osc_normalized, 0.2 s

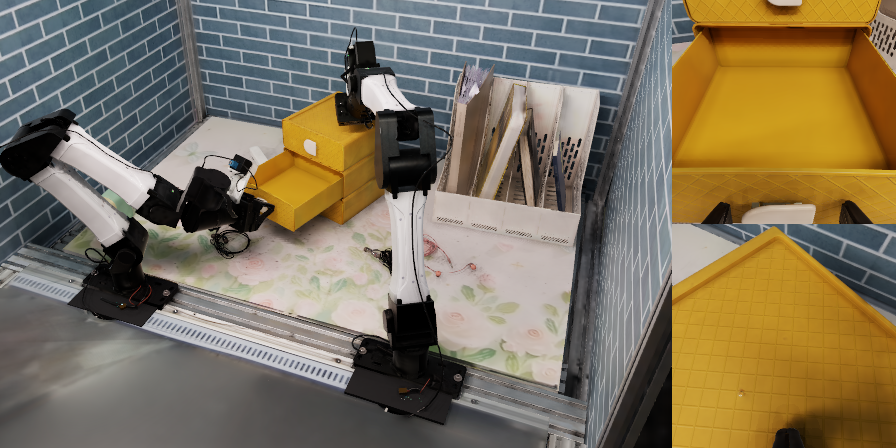R 470 -21 236, 63 38 -68, 52 -85 0, 0. L 219 103 125, 89 -30 -33, -32 -95 1, 55. Camera -777 -466 919, 75 29 -60, 36 -93 0

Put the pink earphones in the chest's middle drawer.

[-0.021, -0.028, 0.105, -0.017, 0.010, 0.015, 1.00, -0.042, 0.027, 0.043, -0.011, 0.009, 0.010, -0.25]
